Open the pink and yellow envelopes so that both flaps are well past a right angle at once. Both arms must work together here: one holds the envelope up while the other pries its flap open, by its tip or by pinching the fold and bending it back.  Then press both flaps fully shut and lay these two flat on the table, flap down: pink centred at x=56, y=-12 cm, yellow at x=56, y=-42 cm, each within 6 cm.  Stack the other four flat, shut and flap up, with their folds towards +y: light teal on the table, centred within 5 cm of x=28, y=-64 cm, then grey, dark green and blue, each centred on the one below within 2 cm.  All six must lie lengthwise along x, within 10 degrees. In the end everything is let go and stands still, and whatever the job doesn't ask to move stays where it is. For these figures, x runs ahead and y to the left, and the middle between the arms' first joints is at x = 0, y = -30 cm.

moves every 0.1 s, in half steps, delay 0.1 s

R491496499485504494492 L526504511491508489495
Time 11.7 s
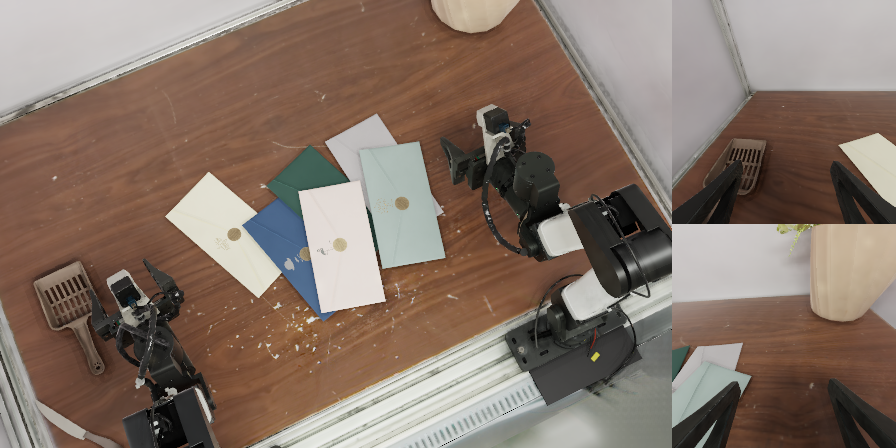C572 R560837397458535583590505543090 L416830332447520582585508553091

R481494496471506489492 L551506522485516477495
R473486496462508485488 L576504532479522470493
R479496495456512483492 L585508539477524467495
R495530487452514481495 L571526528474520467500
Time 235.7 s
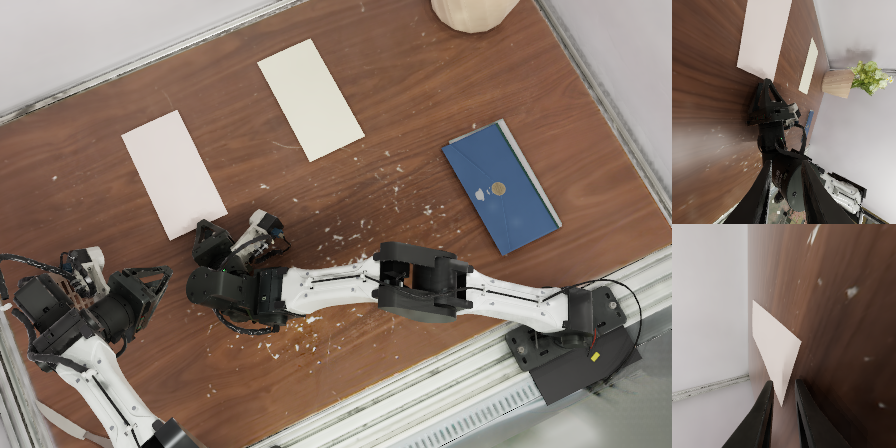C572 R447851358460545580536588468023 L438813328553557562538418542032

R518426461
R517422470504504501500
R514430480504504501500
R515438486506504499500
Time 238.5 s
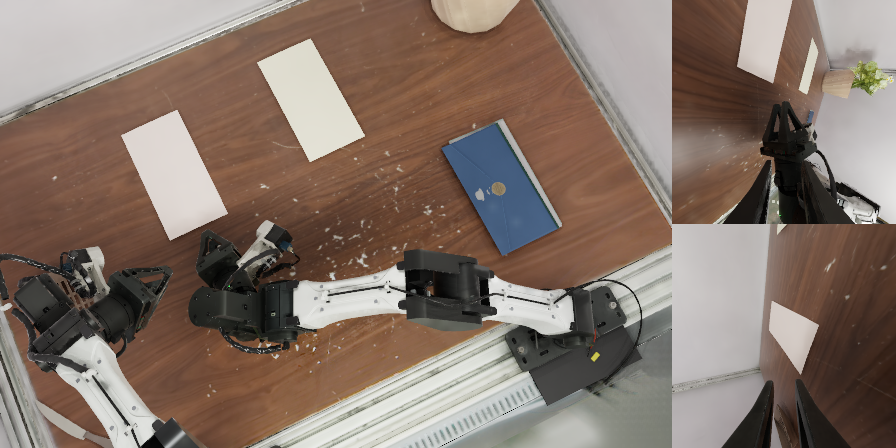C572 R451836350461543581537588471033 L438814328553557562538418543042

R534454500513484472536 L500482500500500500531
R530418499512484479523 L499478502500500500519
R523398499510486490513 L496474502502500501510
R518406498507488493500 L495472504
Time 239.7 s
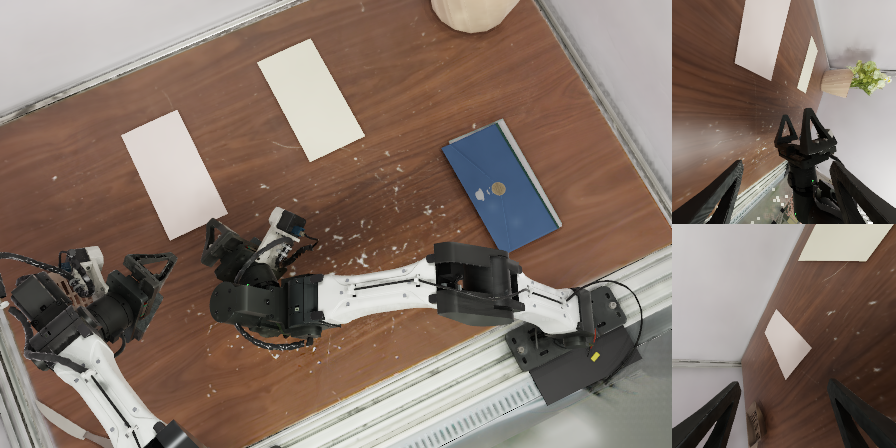C572 R461827350463545581564576488091 L438811328554557561537418544091

R507458497 L495482504
R504464498 L495482504
R501466498 L495482504
R501466498 L494482505
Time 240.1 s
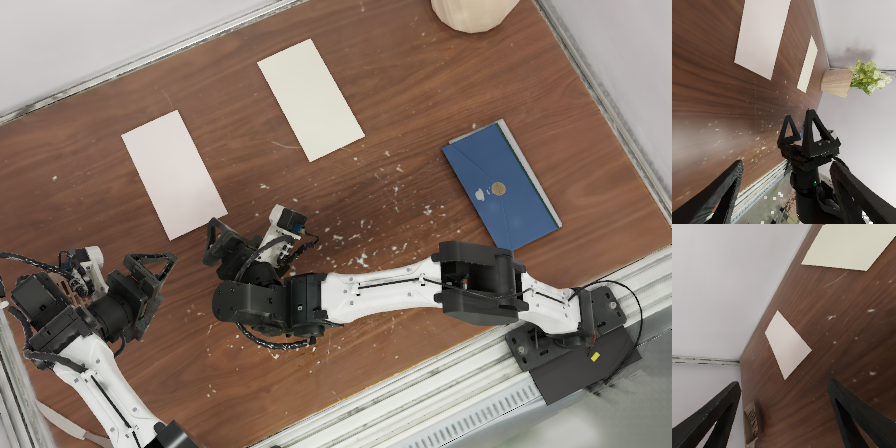C572 R462826350463545581566574489091 L438810328554557561537418544091

R501464498498498506500 L497486505
R501464498498498506500 L499492502
R498466499498498506500
R497478498
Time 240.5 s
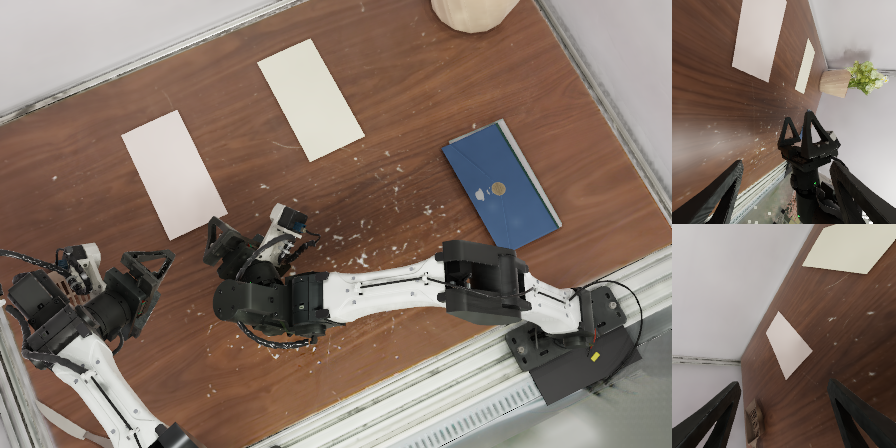C572 R463822350462544581565576490091 L438808328553557562538418543091

R497494498
R497504498
R496504499
R496504499
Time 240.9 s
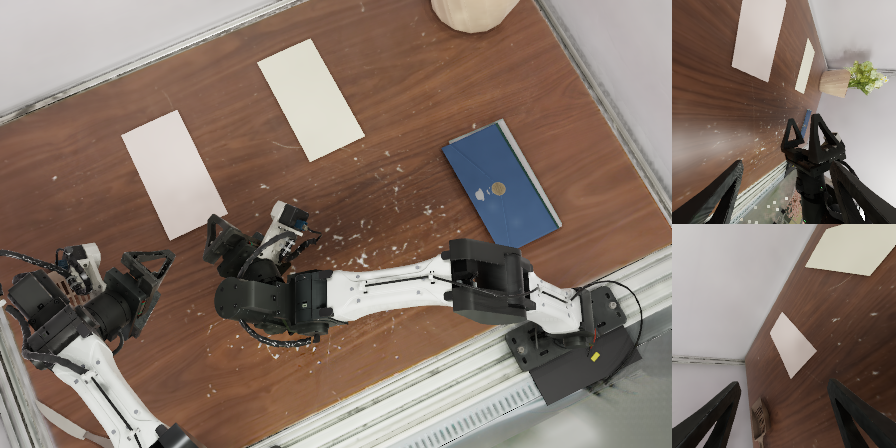C572 R462821350461544581564576490091 L438808328553557562538418543091

hold
hold
hold
hold
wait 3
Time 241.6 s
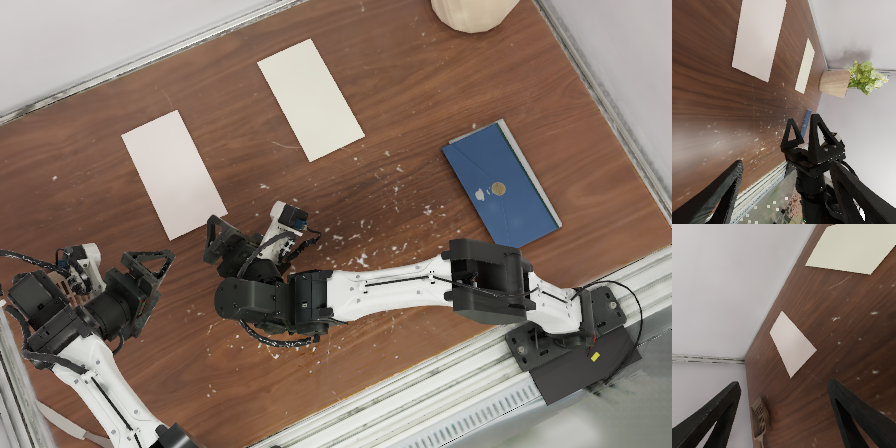C572 R462821350461544581564576490091 L438808328553557562538418543091

hold
R500504500
R502506501
R502506501
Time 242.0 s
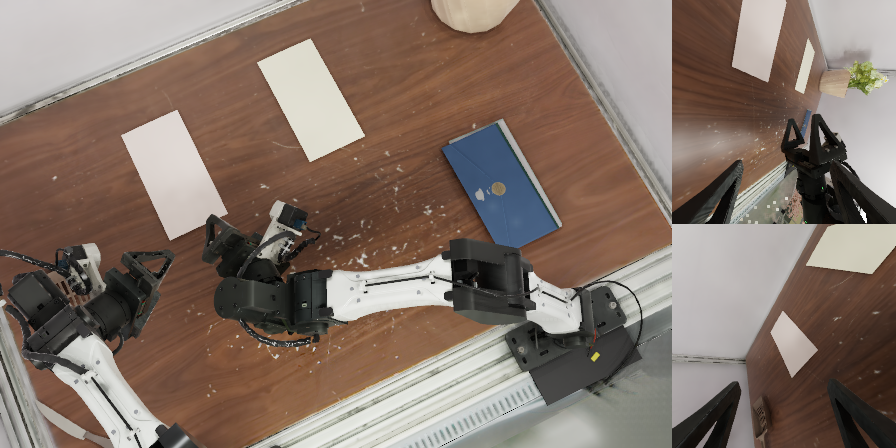C572 R462821350461544581564576490091 L438808328553557562538418543091

R502506501
R502506501
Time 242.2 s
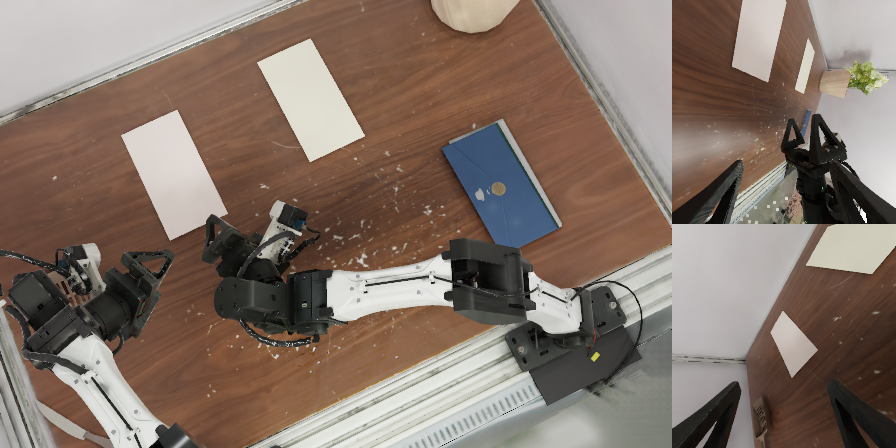C572 R462821350461544581564576490091 L438808328553557562538418543091

done
